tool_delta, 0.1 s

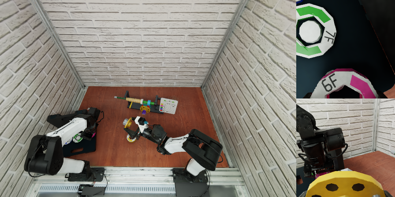R -107 658 340, -89 -10 44, 43 6 90, 76. L -400 815 356, -39 91 13, 22 -5 97, 66. Camera 881, 0 78 63, 100 0 0

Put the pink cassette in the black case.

R500500500500500500493 L509491511504508501493
